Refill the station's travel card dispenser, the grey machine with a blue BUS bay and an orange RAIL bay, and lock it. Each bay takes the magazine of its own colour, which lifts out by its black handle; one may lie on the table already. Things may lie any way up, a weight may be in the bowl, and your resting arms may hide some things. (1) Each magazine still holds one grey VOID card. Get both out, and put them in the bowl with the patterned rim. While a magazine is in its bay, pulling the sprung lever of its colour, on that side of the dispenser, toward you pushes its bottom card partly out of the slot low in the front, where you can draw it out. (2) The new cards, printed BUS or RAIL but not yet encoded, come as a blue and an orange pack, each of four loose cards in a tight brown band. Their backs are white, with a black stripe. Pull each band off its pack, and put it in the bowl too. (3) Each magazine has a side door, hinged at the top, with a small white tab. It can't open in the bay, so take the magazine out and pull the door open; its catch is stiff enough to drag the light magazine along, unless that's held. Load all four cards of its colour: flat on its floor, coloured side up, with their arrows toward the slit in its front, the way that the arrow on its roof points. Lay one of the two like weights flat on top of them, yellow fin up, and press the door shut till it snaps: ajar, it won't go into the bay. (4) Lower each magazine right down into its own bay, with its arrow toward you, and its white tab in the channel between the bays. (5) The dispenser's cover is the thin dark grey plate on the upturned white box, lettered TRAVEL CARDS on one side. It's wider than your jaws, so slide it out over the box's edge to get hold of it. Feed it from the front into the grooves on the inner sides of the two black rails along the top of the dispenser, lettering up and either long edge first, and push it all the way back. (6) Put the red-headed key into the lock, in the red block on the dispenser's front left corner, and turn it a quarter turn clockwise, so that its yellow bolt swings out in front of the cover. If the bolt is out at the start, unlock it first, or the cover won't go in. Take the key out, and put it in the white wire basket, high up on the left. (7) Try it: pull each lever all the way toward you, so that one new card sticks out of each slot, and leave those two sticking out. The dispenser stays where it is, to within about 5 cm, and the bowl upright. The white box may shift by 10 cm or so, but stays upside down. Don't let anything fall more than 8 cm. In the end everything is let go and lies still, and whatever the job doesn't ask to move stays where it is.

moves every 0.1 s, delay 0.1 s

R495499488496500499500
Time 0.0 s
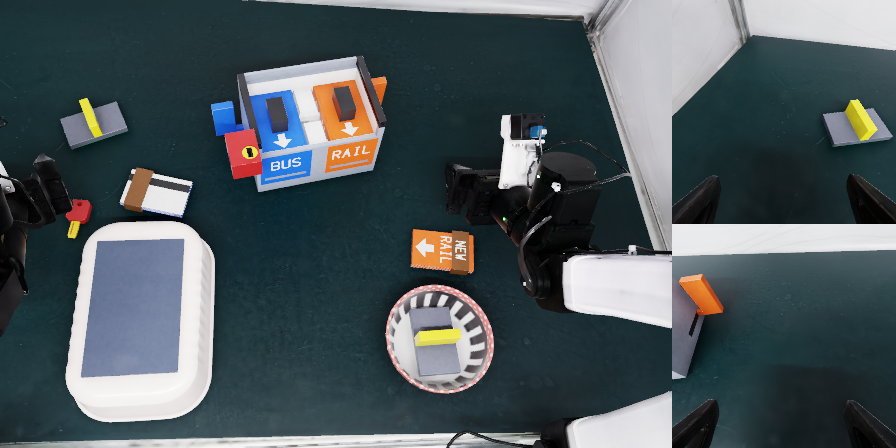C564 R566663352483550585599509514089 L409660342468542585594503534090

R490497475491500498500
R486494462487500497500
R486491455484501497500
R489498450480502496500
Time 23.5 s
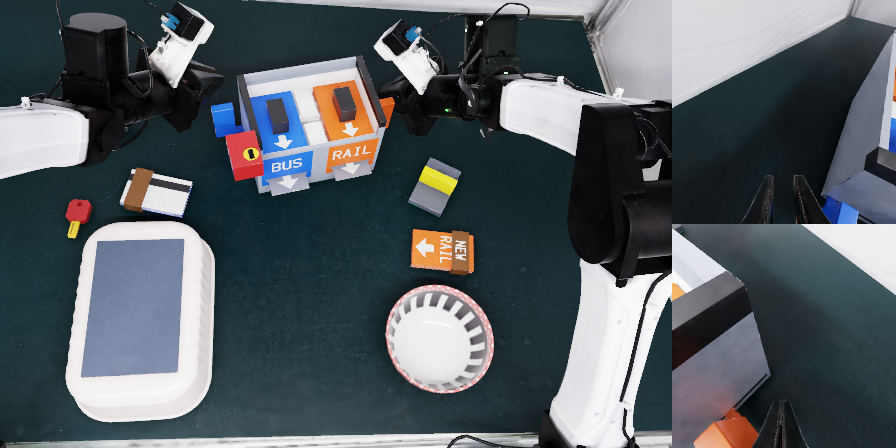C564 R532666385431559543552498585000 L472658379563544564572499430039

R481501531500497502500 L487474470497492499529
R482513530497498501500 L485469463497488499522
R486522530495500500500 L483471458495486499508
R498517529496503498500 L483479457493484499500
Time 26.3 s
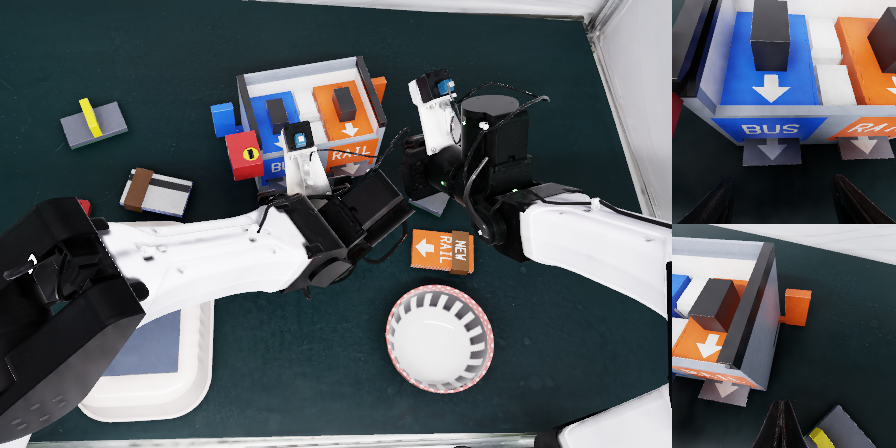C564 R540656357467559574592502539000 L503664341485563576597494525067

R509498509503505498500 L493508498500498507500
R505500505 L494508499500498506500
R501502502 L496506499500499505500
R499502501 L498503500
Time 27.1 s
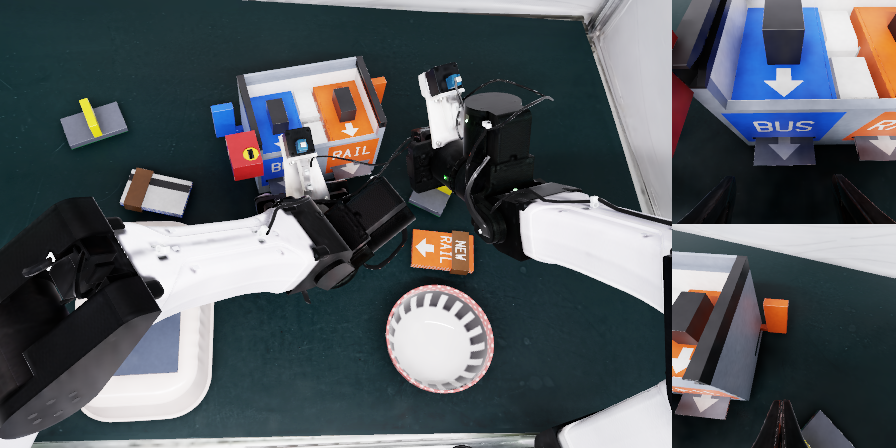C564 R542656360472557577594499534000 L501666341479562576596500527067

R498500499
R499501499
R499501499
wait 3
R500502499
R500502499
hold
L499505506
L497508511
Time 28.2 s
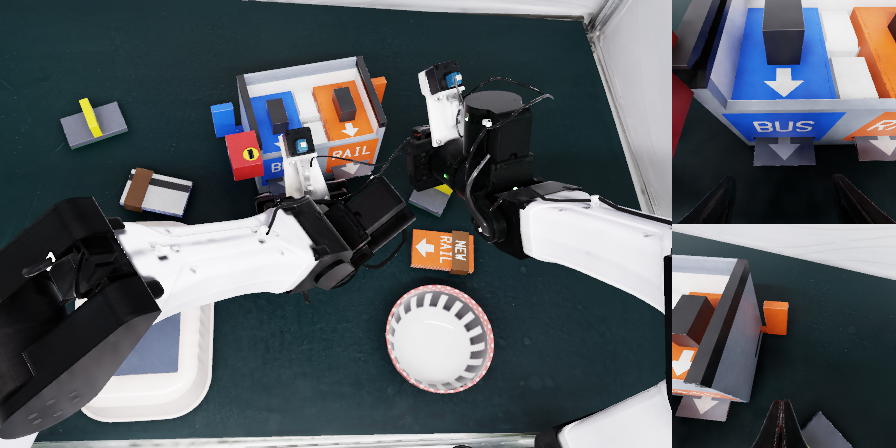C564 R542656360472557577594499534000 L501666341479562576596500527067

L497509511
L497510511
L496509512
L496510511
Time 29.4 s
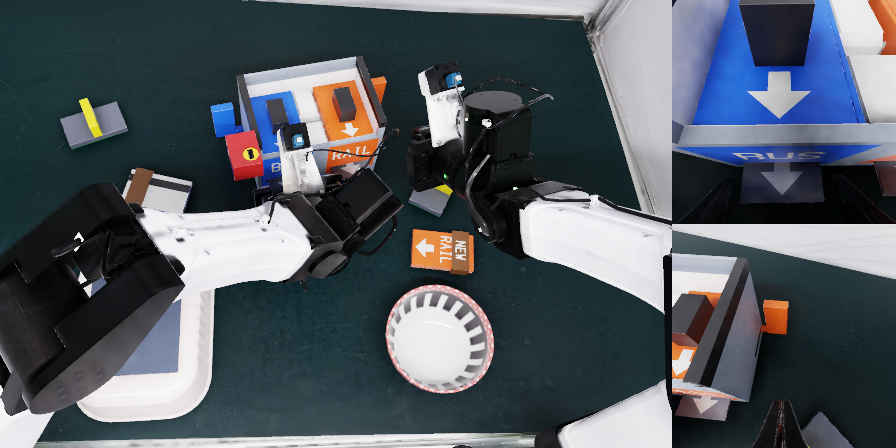C564 R542656360472557577594499534000 L499672346479561576596500527067

L499502503
L499502503
L499502502
L499501500499500500495
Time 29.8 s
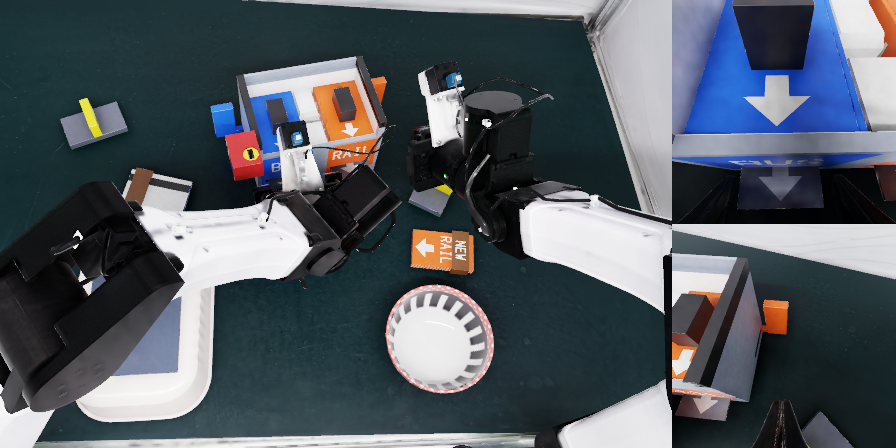C564 R542656360472557577594499534000 L499672347480562576596500526067

L500501499500500500495
L500500499500499500490
L500500499500499500490
L500500499500499500490
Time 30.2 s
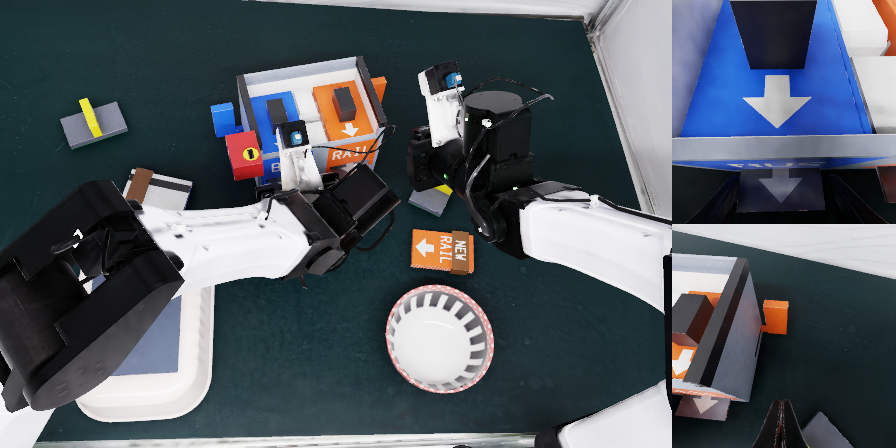C564 R542656360472557577594499534000 L499673347480562576597500526055

L500499499500499500490
L500500499500499500490
L499500500500499500495
L499500500500500500495
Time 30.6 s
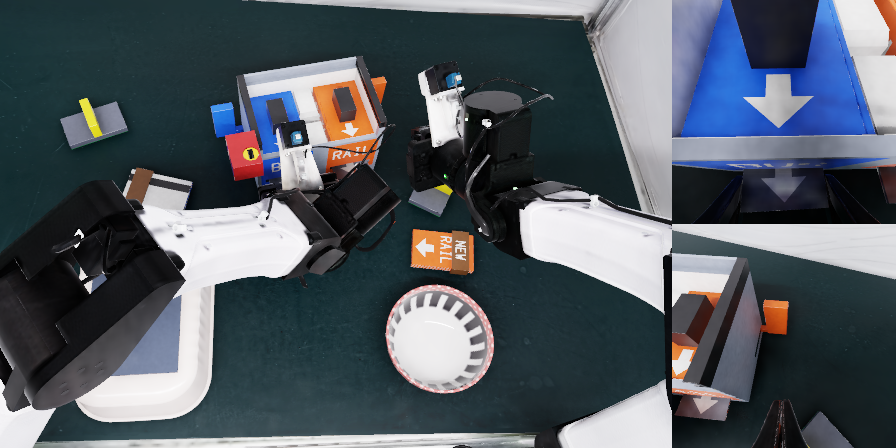C564 R542656360472557577594499534000 L499673347479562576596500527054

L499500500500500500495
L499500500500500500505
L500500500
hold
R513500490 L503500488
R525501481499501500500 L507500476
R535500470 L507500466
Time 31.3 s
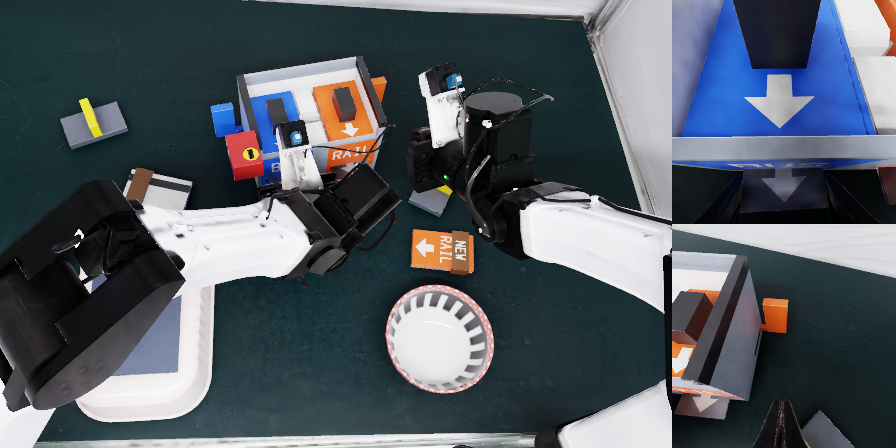C564 R545658358473559576594499533000 L500673347479562576596499528054

R537492467501501500500 L509500458
R533489467 L509499455
R530492467501498500500 L509497454
R531497464 L514486452493508498500
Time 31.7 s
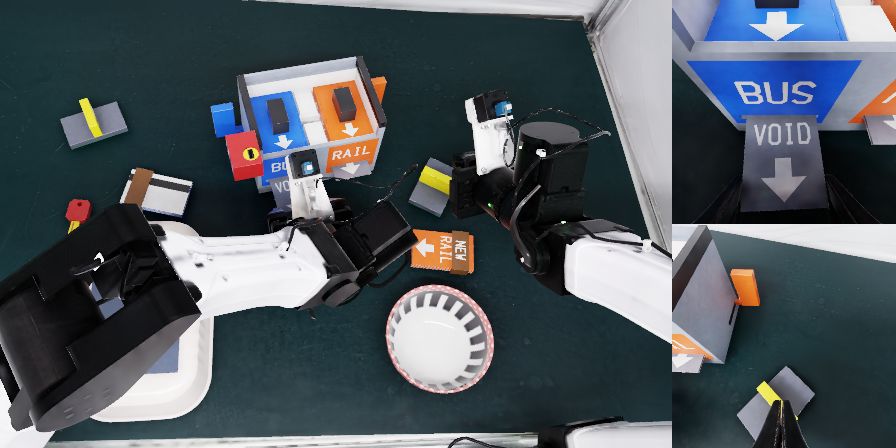C564 R559656349477558578596499529000 L503674336477560577596501528054

R533500461498497499500 L518474451489513497500
R527501464498497499500 L523462451485519496500
R519501469498496500500 L525455453483522497500
R506503479498495500500 L522460456482524499500
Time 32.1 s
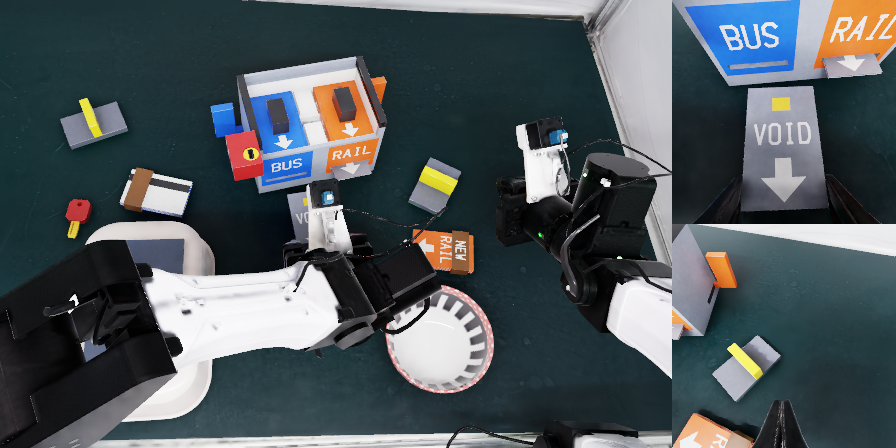C564 R572655340480558579597498526000 L511667322491569572599499513054

R499504486498495501500 L521467458482524501500
R494503491499495501500 L524469456482527502500
R495501493500496501500 L528468453482529502500
R496501494 L529468453483529502500
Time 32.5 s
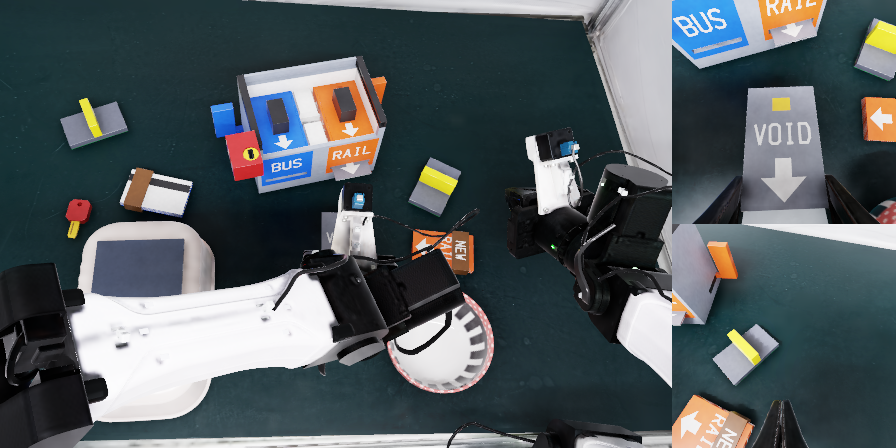C564 R572656337477560577596499529000 L519659310505581559600500490054

R497500495 L528469454485529502500
R498499496 L530473453486530503500
R499499498 L532476451486532505500
L533482453487531506500
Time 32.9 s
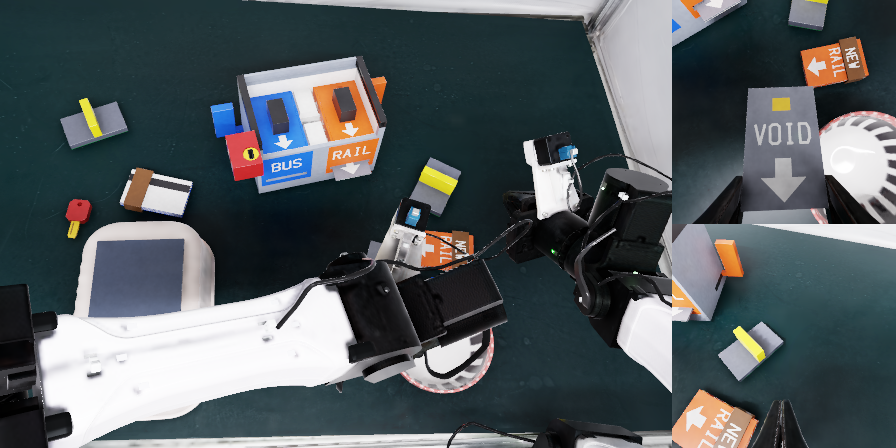C564 R572656336476559577595500530000 L531651298520587544593497464054

L531494456489529509500
L521507462490525512500
L516510468491522512500
L506506478494515509500
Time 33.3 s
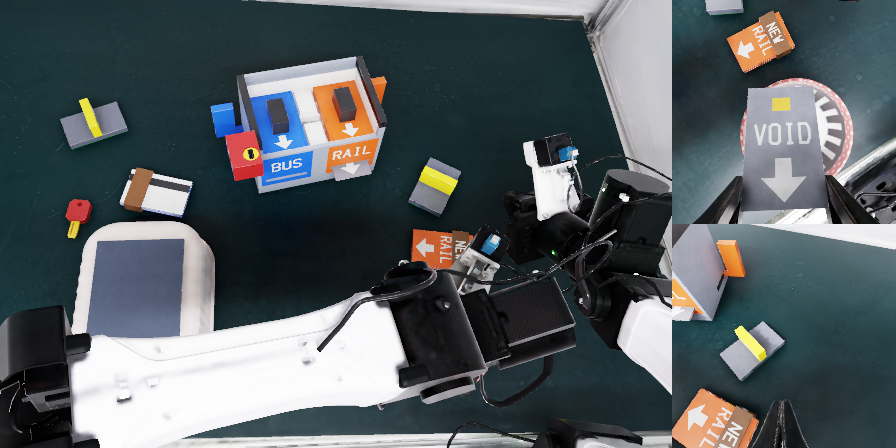C564 R571656336475559577595500531000 L542649288523592531582498443054

L500502486496510505500
L496499491497506503500
L498498493498505502500
L499498494499504501500
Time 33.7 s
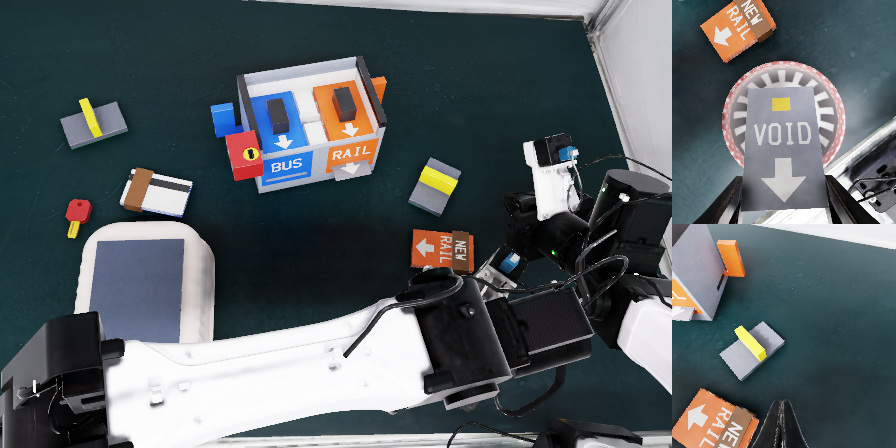C564 R571656336475559577595500531000 L542650285521594527579500439054

L501497495499504500500
L502497496499503499500
L501497497
L501497498
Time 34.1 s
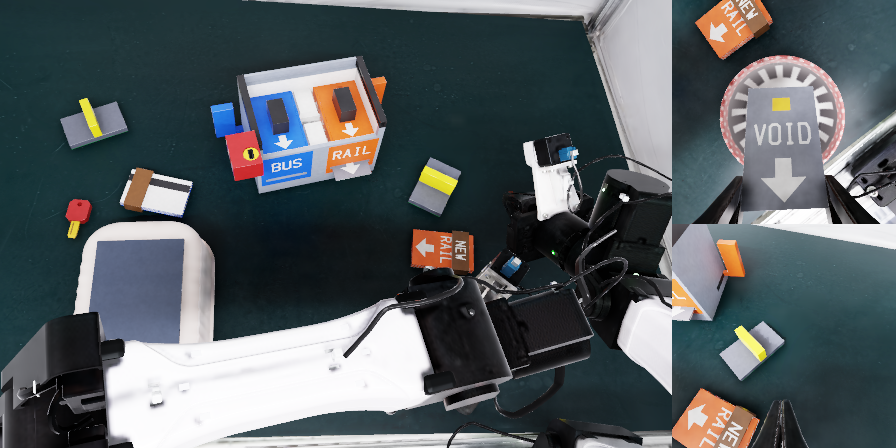C564 R571656336475559577595500531000 L542650285521594525577500437054

L501496499
L501496499
L500496500
L500497501
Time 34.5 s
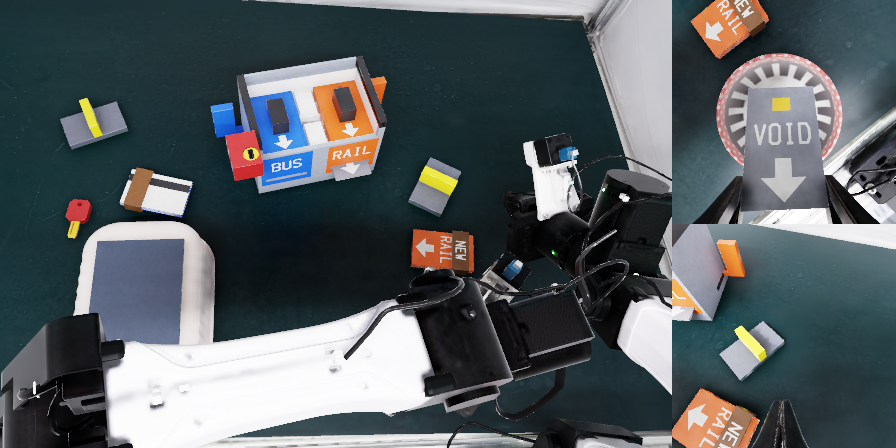C564 R571656336475559577595500531000 L542650284521594525577500436054

L500497501
L500497501
L500497501
L500497501
L500497501
L500497501
L500497501
L500498501
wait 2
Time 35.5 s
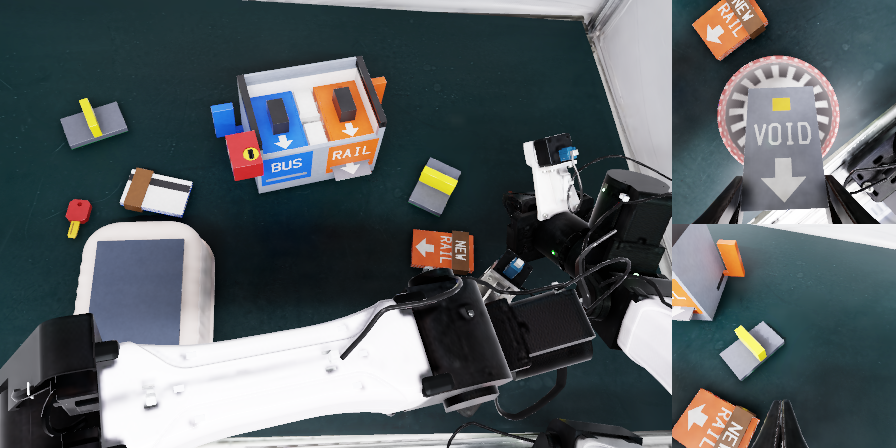C564 R571656336475559577595500531000 L542649284522594525577499436054

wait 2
L499512501
L499522502
L499521502
L502519502
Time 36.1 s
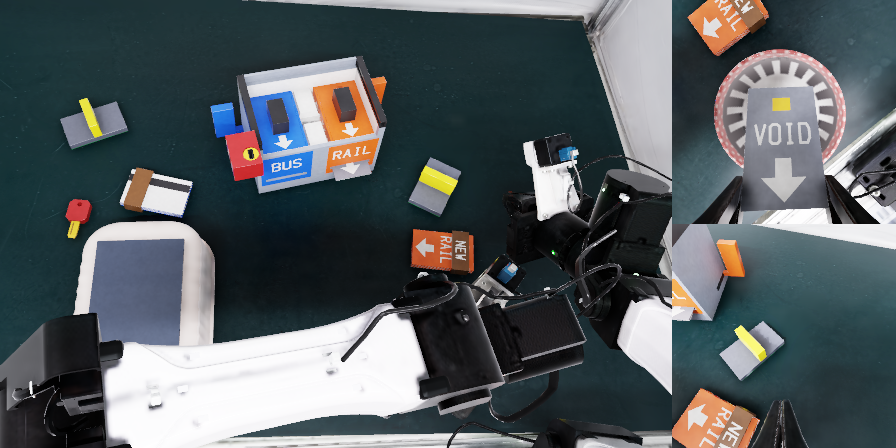C564 R571656336475559577595500531000 L541654284520595525577500436054

L505516502
L504518502
L503517502
L504512502
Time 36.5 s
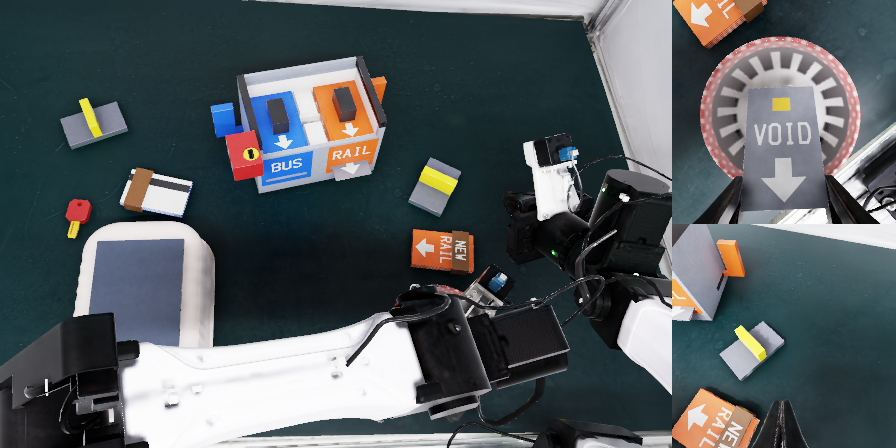C564 R571656336475559577595500531000 L541659284521594525577499436054

L503511502
L502512502
L500514502
L500514502
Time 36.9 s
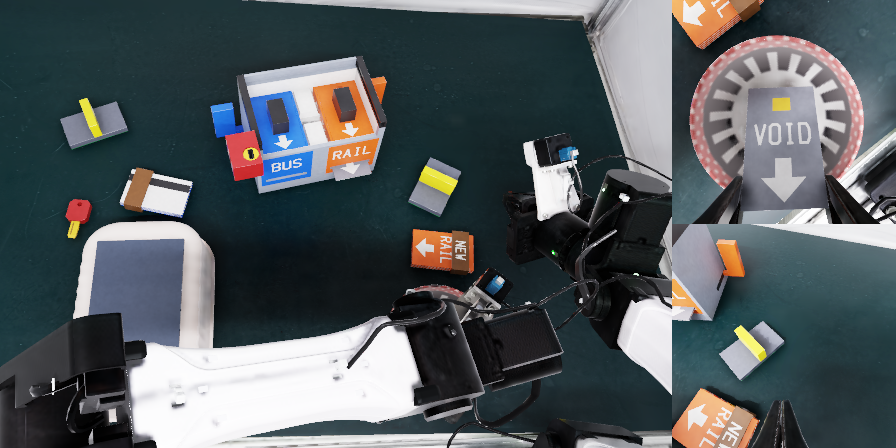C564 R571656336475559577595500531000 L542661284523594525577499436054

L500515503
L500512503
L500510503
L500508502
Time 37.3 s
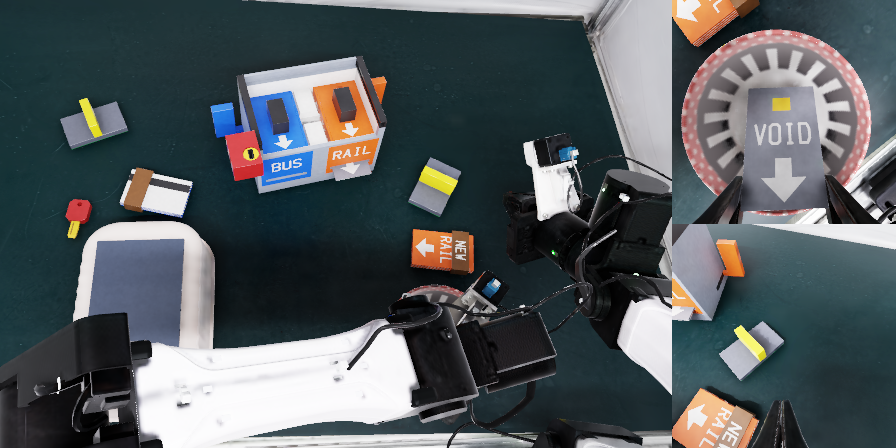C564 R572656336476559577595500531000 L542663284524594525577498436054

L500508502
L499509502500500503514
L499509502500500503512
L499509502500500503508
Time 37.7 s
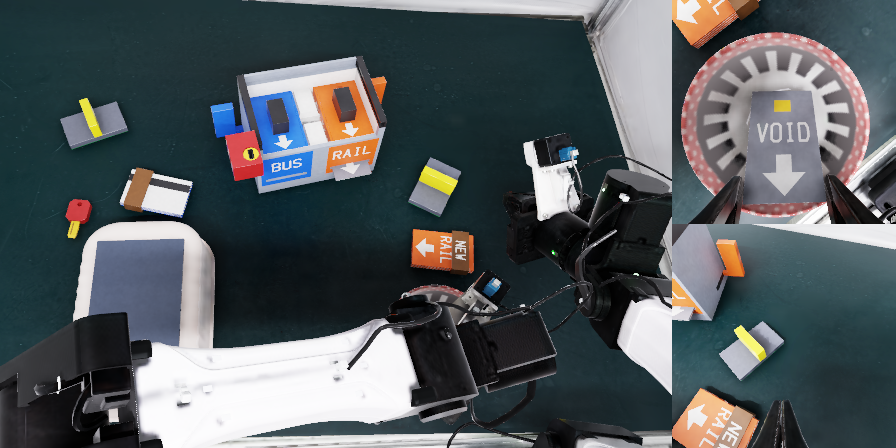C564 R572656336476559577595500531000 L542662284524594526577498436066

L499508502
L499508501
L499506500
L499503500
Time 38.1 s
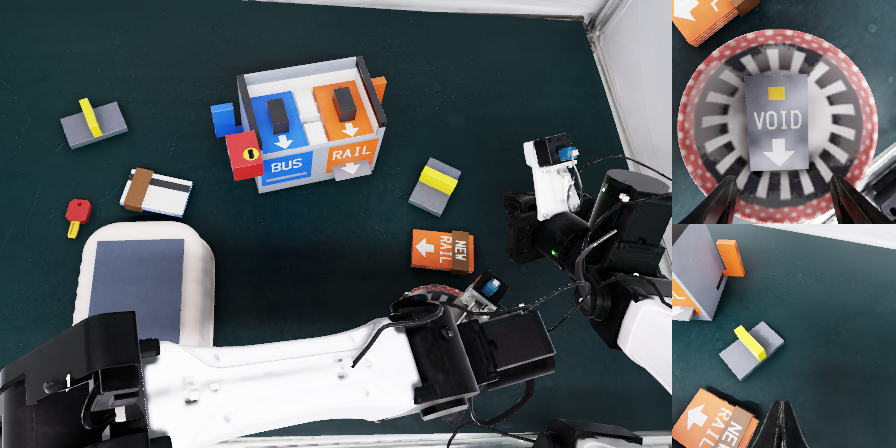C564 R572656336476559577595500531000 L542665284522594525577499436066

hold
hold
hold
hold
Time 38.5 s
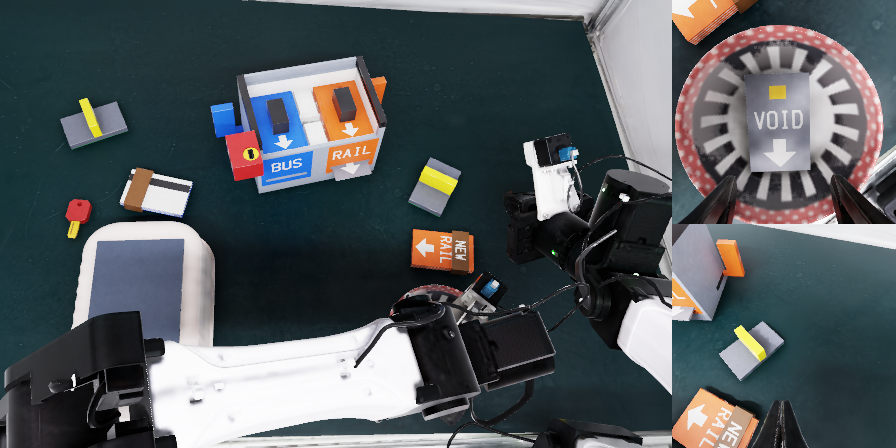C564 R572656336476559577595500531000 L542665284521594525577500436066

hold
L498488496
L496477493
L495461493
L494448495
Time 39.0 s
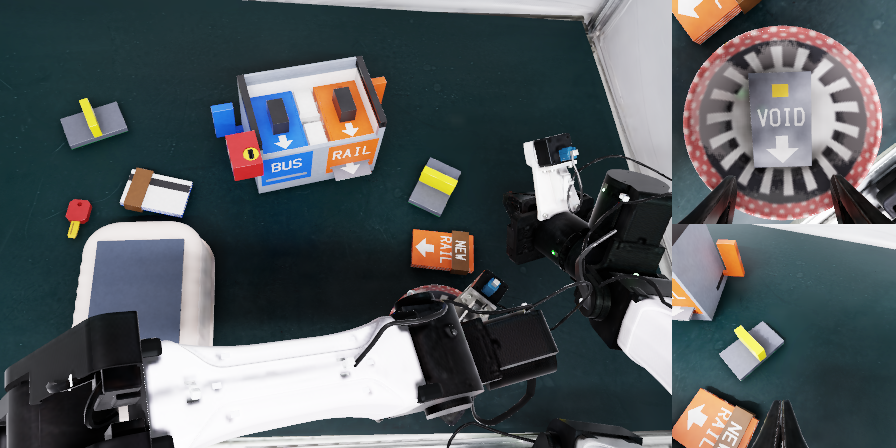C564 R572656336476559577595500531000 L541662284520595525577501436066

L487449505502495497500
L478457516504491497500
L468468527506486497500
L463475535507483497500
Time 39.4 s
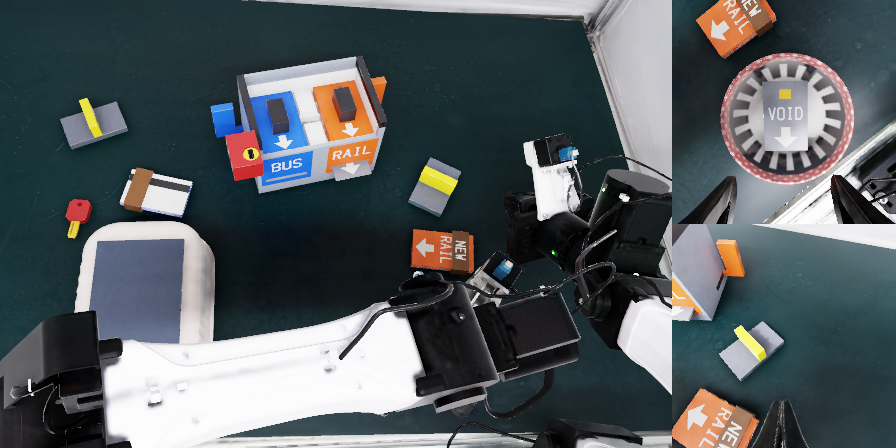C564 R572656336476559577595500531000 L539651287520594529579502439066

L462481539507482497500
L467481537508483496500
L470479537509483494500
L471477538510482493500
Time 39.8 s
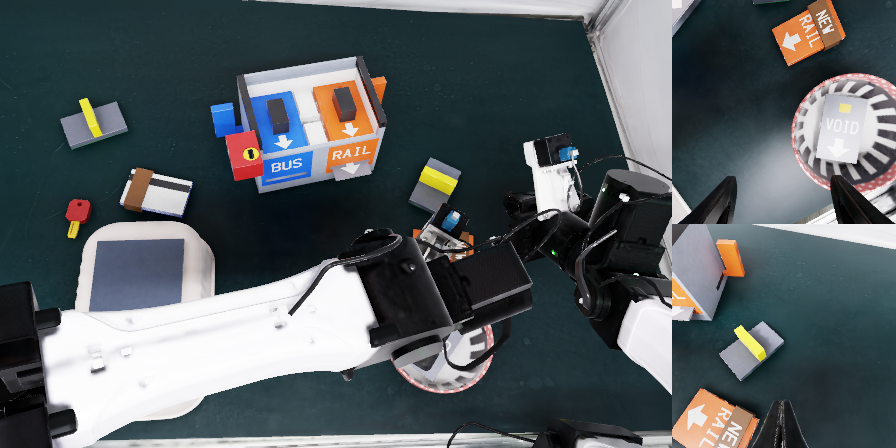C564 R572656336476559577595500531000 L527649299513592537588507453066

L471477538510482493500
L472477538511483493500
R486502504500500500540 L471478537511483493500
R472505507499500500540 L470479537511483493500
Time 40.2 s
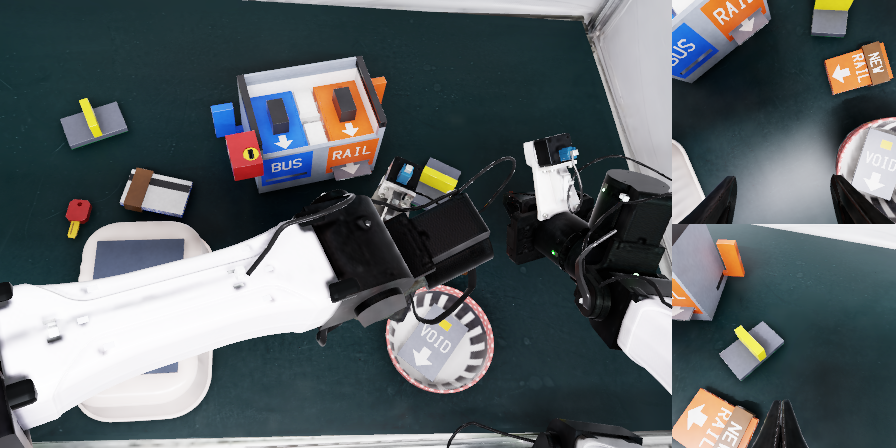C564 R572656336476559577595499530014 L518646310507588547595509469066

R460507509499501500540 L470478538511482493500
R460508511499503501529 L471478537511483493500
R462507514500506501522 L471478536511483493500
R462505517501507501508 L471479535511484493500
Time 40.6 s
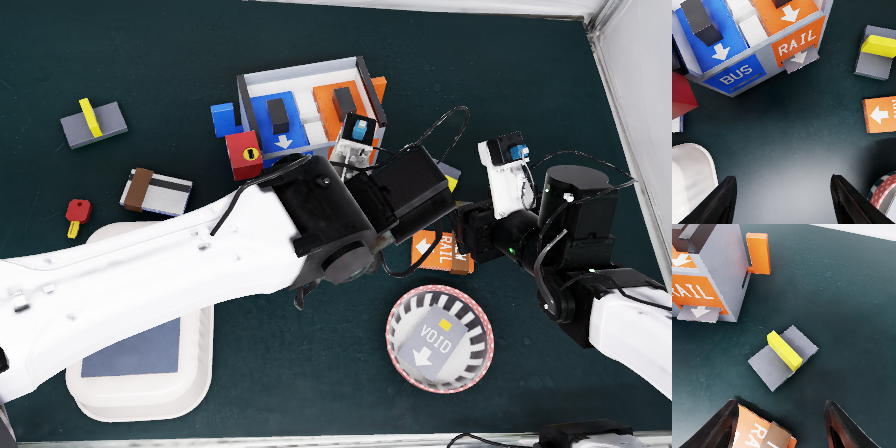C564 R556661337473562573594500535068 L508643322500584554598509485066

R460501519503507501500 L470478536512483493500
R460495523505508501500 L469477537512483493500
R460492525505508502500 L470477536512483493500
R460494524505508502500 L470477534512483494500
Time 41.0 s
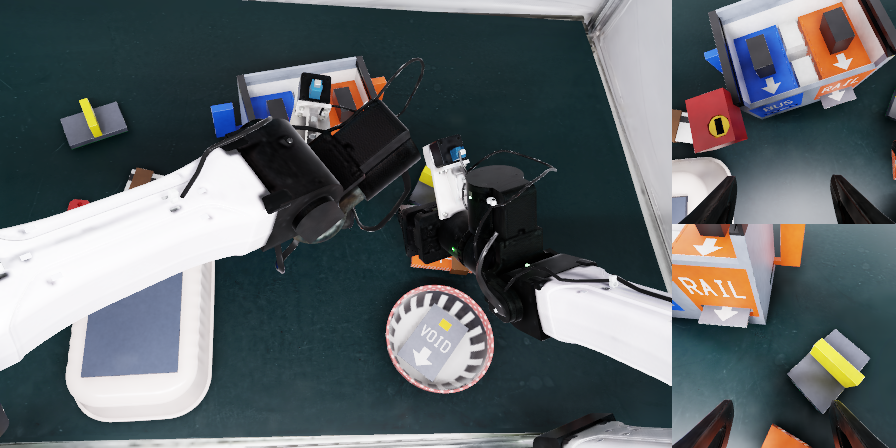C564 R542665339475564572594499534068 L499641334492580560600508502066

R461495522504507502500 L469476536512483494500
R460497520503507502500 L469476538513482494500
R465497518503506502500 L473476536513484493500
R469497517503506502500 L479478532512486494500
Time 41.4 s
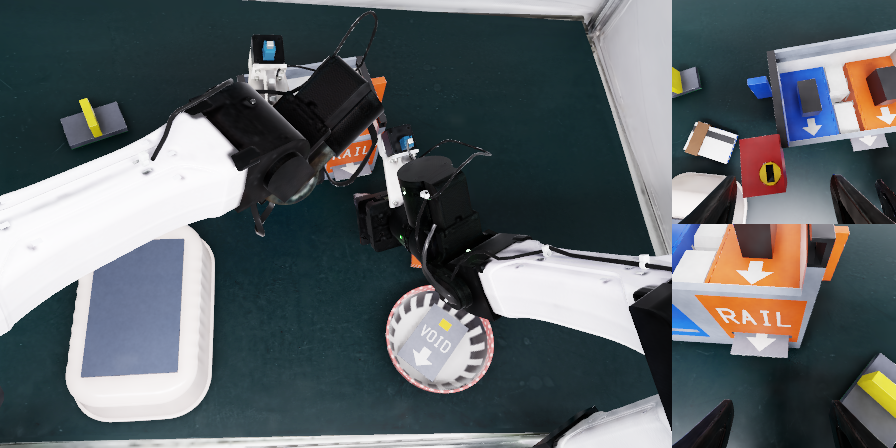C564 R528667343476564573595499531068 L488637345483574565598506519066

R482496512503505501500 L489485519509491495500
R490495509502504501500 L497489511507494496500
R496494506502503501500 L501493505505497497500
R497494506502503501500 L502495504504498497500
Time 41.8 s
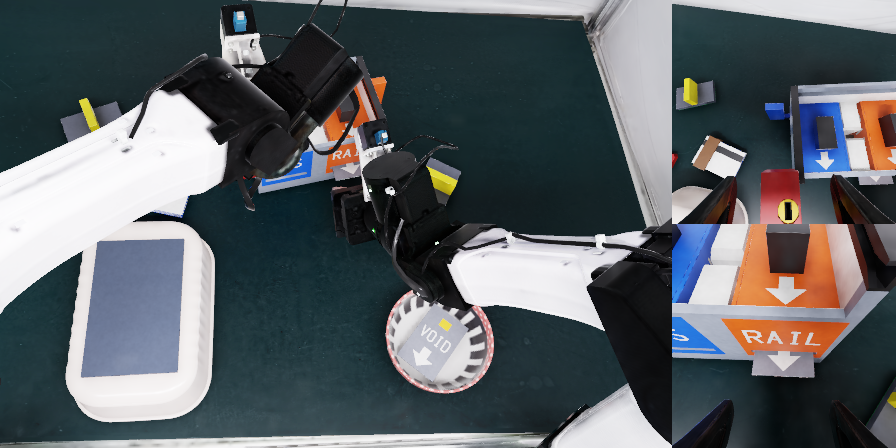C564 R524667345478563574596499529068 L485635349480571567597503525066

R496494505 L502495503503498497500
R496494505 L502495503503498497500
R496495504 L501496502503498498500
R497499501 L501496502502499498500
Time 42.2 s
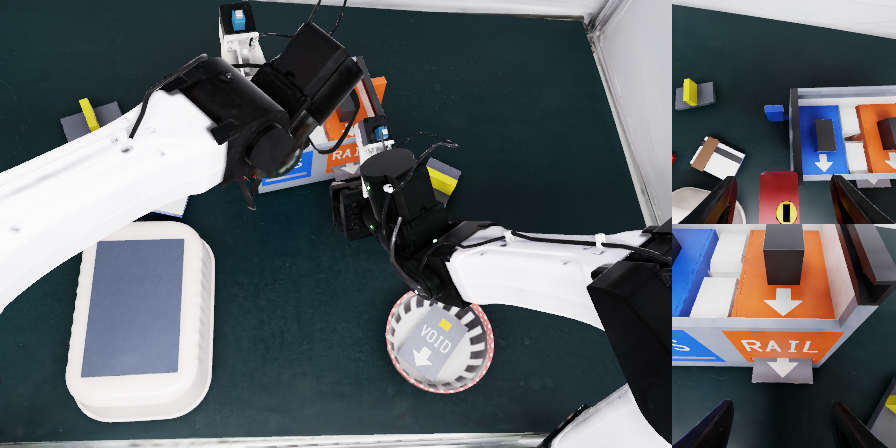C564 R524666346479561576596500527068 L485634349480570568596501526066

L501497501
hold
hold
hold
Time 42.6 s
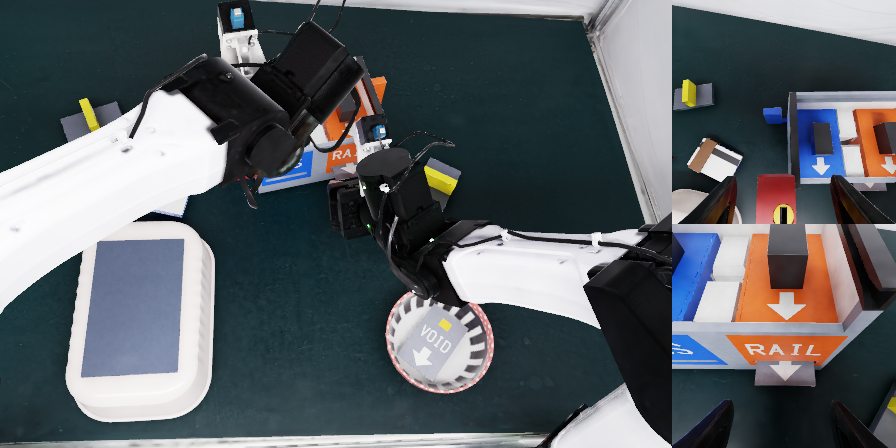C564 R523666346479561576596500526068 L485634350481570569596500527066

hold
R500504506
R501508512
R501508512
R500506512
R499503513
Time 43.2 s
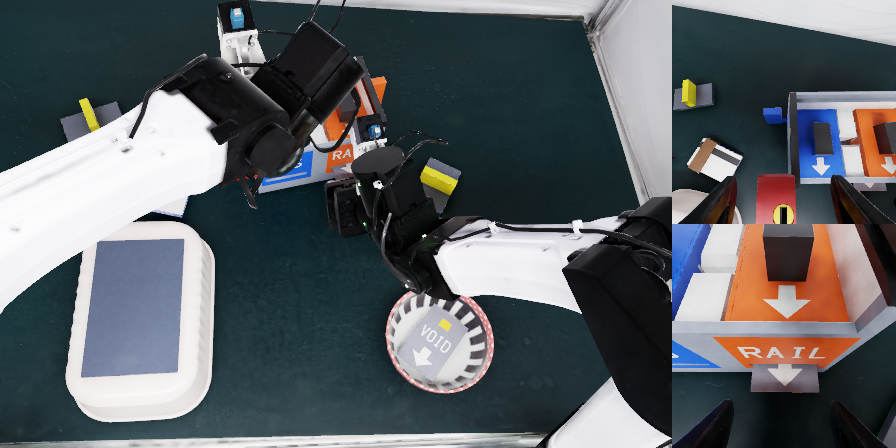C564 R523670348481563575597499526068 L485634350481570569596500527066

R497502514
R498502511
R498502509
R498502509
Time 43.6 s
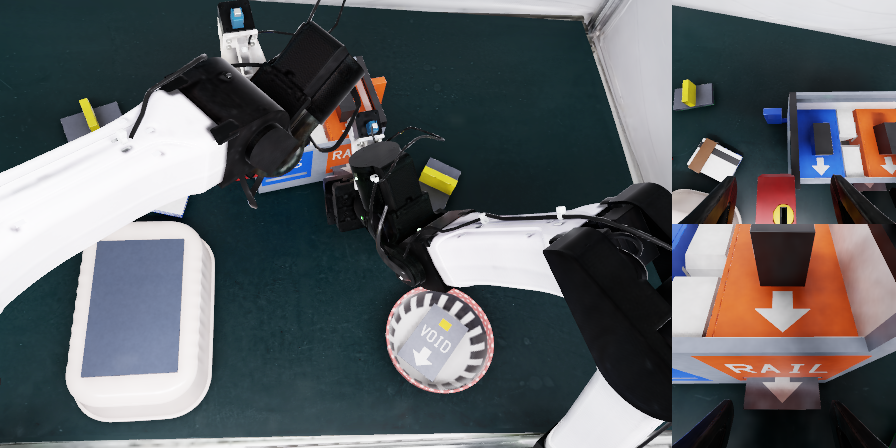C564 R523671351481563576597499525068 L485634350481570569596500527066

R498503511
R498503511
R499501508
R499499506
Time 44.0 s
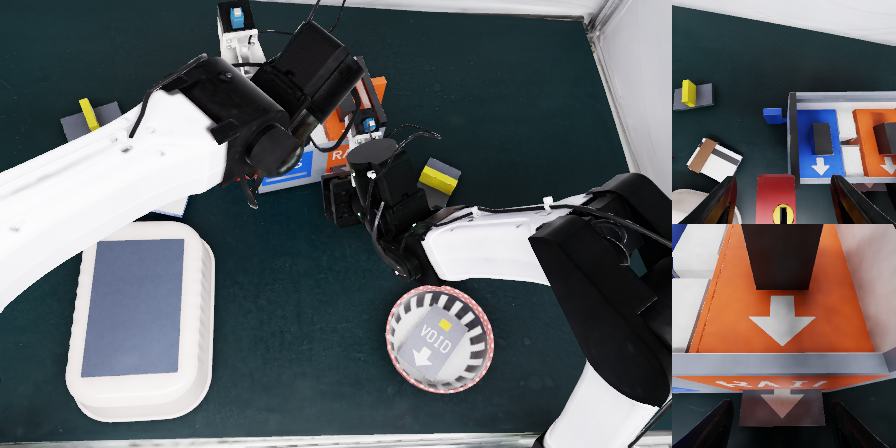C564 R522673353481563576597499525068 L485634350481570569596500527066

R500498504
R500498504
R500499503
R500499503
R500499502
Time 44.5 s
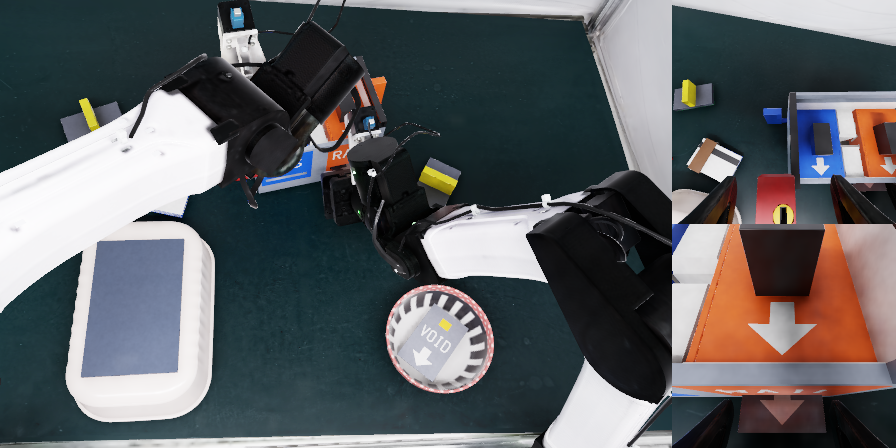C564 R522673354480562576597499526068 L485634350481570569596500527066

R500499501500499500495
R499500500500499500495
R500500500500500500490
R500500500500500500490
